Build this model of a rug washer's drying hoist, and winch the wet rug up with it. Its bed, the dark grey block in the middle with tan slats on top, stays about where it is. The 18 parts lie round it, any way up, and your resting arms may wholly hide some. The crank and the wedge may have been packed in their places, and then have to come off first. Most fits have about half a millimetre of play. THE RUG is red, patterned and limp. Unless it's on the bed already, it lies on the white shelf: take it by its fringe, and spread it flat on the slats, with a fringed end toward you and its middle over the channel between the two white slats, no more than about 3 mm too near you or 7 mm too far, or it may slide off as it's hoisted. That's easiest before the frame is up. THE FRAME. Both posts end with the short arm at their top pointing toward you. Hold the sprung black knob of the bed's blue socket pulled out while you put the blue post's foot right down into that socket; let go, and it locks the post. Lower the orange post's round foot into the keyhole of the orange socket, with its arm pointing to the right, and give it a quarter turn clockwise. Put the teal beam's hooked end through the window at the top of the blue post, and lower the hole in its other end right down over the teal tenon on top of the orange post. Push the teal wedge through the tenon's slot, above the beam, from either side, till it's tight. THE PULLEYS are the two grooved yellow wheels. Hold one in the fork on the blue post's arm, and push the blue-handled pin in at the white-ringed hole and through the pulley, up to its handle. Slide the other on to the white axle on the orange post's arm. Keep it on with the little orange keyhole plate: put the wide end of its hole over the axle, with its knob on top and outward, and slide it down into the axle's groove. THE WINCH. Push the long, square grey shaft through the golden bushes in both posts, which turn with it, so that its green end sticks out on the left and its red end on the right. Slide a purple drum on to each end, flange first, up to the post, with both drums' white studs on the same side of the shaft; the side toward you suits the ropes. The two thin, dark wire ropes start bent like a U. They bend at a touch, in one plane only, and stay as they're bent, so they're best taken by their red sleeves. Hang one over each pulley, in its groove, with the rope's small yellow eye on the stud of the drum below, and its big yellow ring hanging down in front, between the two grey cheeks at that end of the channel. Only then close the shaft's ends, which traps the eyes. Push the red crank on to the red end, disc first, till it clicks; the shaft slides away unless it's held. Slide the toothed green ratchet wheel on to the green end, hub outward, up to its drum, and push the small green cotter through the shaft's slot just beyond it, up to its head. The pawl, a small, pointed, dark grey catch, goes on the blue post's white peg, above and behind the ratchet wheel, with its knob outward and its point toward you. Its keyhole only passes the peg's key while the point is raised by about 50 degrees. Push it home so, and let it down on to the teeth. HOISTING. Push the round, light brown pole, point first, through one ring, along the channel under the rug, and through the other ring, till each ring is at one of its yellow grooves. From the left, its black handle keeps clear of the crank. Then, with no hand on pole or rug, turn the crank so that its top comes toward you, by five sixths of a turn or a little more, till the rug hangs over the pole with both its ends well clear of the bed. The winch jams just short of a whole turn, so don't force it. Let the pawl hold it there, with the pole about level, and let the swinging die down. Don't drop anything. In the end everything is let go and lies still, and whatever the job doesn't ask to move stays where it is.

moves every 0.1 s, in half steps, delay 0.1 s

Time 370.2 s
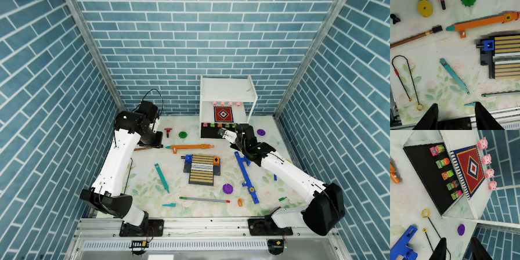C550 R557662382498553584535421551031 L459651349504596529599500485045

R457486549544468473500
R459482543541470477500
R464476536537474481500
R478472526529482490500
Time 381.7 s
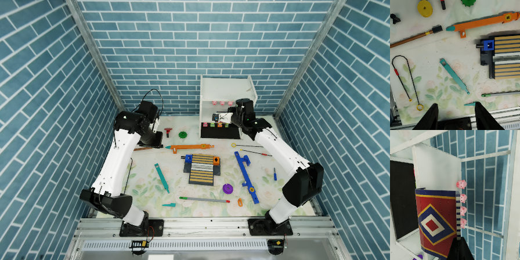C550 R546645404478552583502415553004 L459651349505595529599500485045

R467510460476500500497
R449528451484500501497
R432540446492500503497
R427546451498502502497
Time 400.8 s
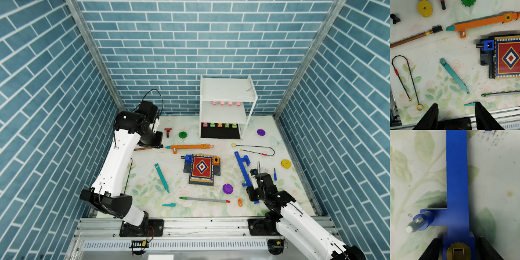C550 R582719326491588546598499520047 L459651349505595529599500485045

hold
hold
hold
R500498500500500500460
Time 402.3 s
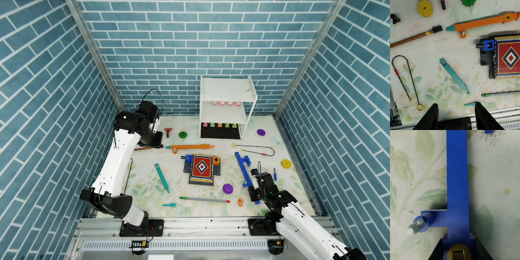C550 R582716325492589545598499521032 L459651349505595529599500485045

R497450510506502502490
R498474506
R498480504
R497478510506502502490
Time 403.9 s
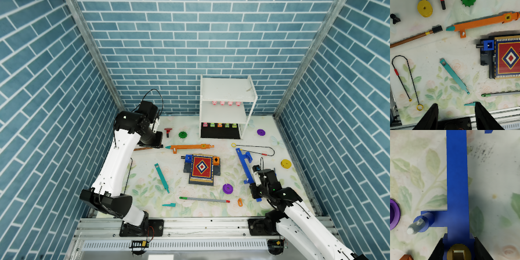C550 R582708326491588547598499520032 L459651349505595529599500485045

hold
hold
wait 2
R472492502504500498490 L528508502497494492492
R444480506510500495490 L557516506495488484492
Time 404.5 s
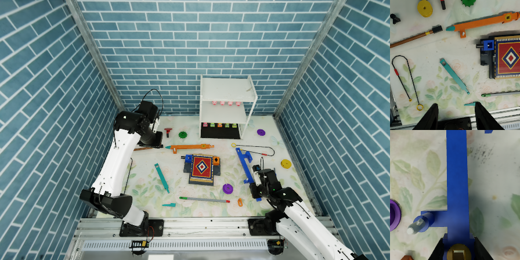C550 R581708326491587548598499520032 L460651349505595529599500485044

R425470511514500493490 L581524511492482476495
R427458521520512495490 L591534518488478471500
R434452530524520494490 L592538524488474469500
R438452532528524494490 L592536524488472469500
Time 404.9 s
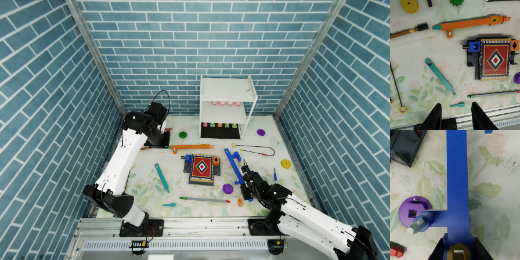C550 R567706325489587548595496530032 L471653349512596527599490491037

R438452532528522494490 L596532524490472469500
R440454532528520492490 L598530524490472467500
R440452532530518492490 L596532524490472467500
R438452530530516492490 L567526520492478476500
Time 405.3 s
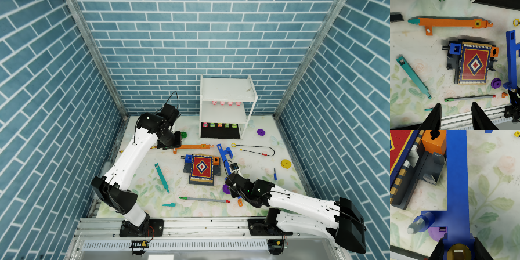C550 R554700328493583555596490527032 L485657351523594524597476502037

R438454526529514490490 L541516515495484484500
R440454526529514490490 L521508513497490492500
R441456524529514488490 L511508509498494496500
R445458524529512484490 L509508507
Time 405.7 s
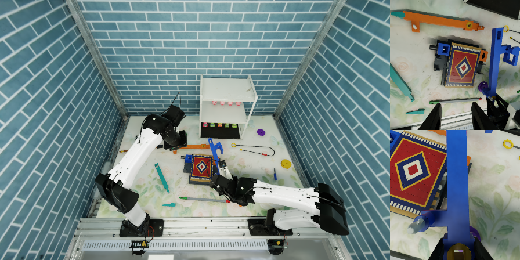C550 R539695331494578562596488524032 L491658353528593524594469510037

R449458521529510482490 L509508507
R451458521529510480490 L508508505
R453458519529510480490 L506504504
R453458519529508478490
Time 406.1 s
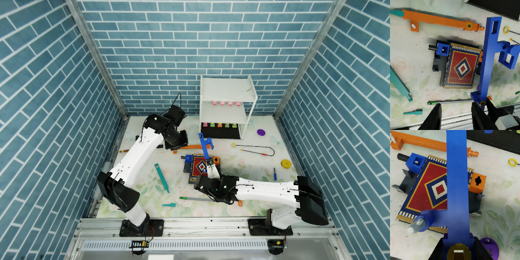C550 R524689333496573569597485521032 L492659354528593523594468511037

R455458517528508476490
R455458517530508476490
R459460517530508476490
R483470513526506476490
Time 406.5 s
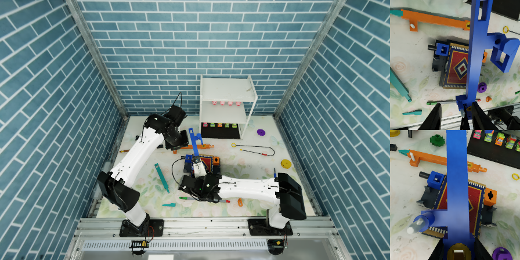C550 R510684336498567574596482519032 L492659354529593523594468511037

R493474513524506476490
R499476510522506474490
R493476511522506476490
R495478508521504479490
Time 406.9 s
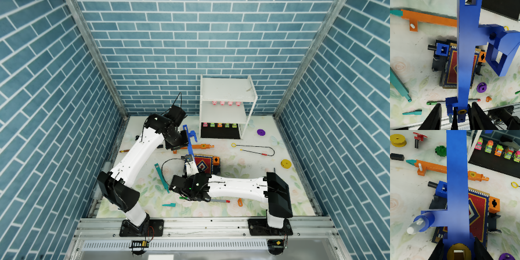C550 R503681337500563578596478517032 L492659354529593523594468511037

R504482506521504479490
R508482505519504479490
R508484505519504479490
R506484506519504479490
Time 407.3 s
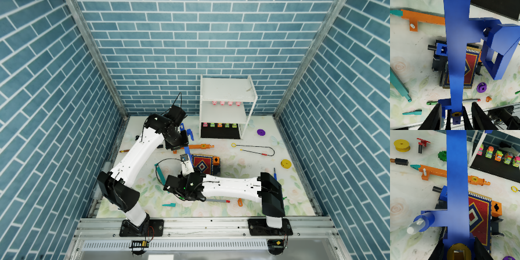C550 R500679338501561579596476516032 L492659354529593523594468511037

R506486504519504479490
R508486503519504481490
R514488503517504481490
R520490503517504481490
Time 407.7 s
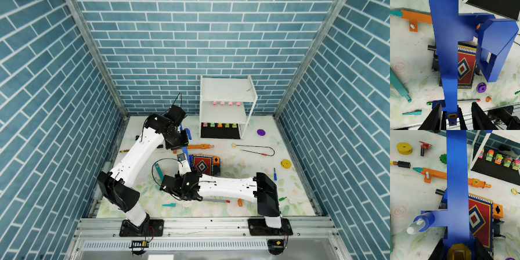C550 R497678338502560580596475516032 L492659354529593523594468511037

R520490503517504481490
R520492503517504481490
R520492503515504483490
R520492503515504483490
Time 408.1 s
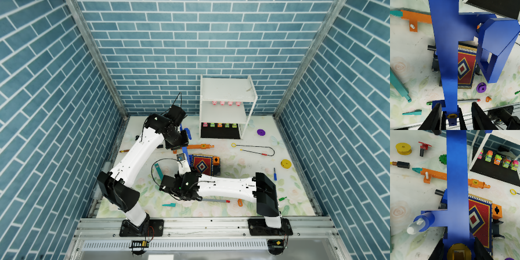C550 R497678338503559581595474515032 L492659354529593523594468511037

R518490503513502485490
R514490505511502489490
R510490505510502493490
R506492504508502495490
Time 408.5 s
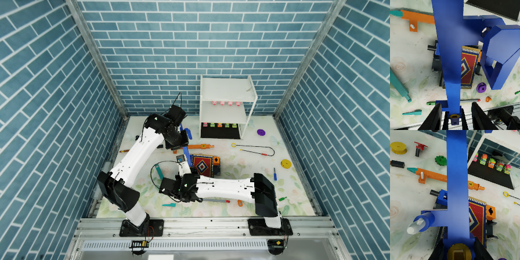C550 R499678338507555583594468513032 L492659354529593523594468511037

R504496502
hold
hold
hold
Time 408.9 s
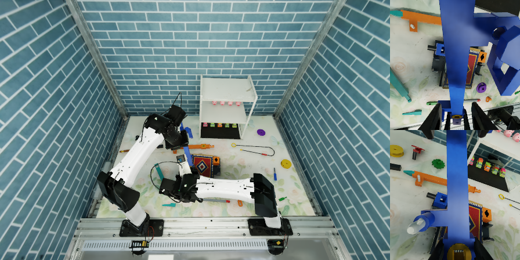C550 R500677339508553585593466512032 L492659354529593523594468511037

hold
L504514504
L509524507502500500500
L511532509
L511534511
L511524511
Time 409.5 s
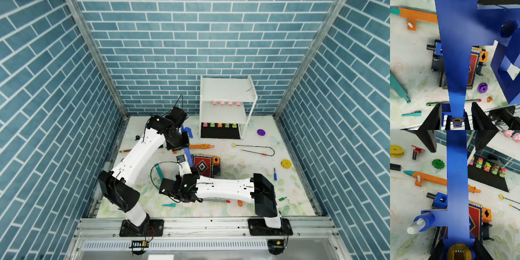C550 R500677339508553585593466512032 L493662354529593522594469511037

L509520513506498498500
L507520512
L505520510
L505518510
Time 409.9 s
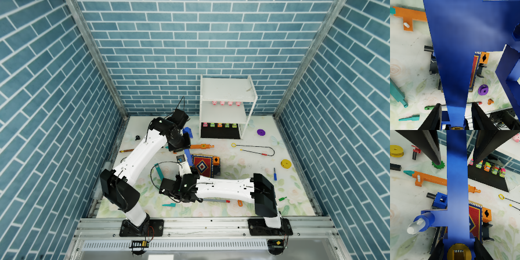C550 R500677339508553585593466512032 L495665355529593522594468510037

L505512510
L503508508
L500504506
L498506504
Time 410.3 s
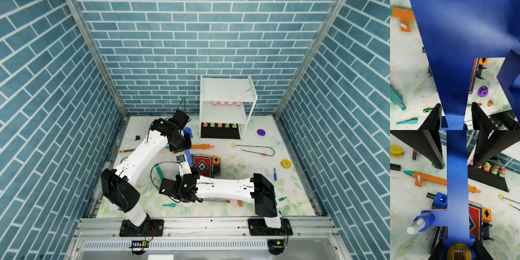C550 R500677339508553585593466512032 L496667356530593523594468510037

L496506504
L496506502
L496502502
L496498502
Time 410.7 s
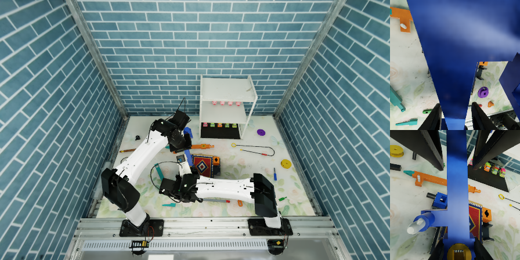C550 R500677339508553585593466512032 L496668356529593523594468510037

L498496502
L498494500
L498494498
L498494498
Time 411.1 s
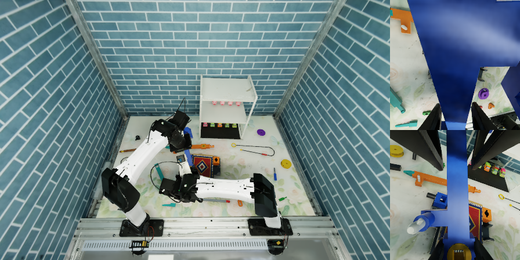C550 R500677339508553585593466512032 L496668356529593524594468511037

L498496498
hold
hold
hold
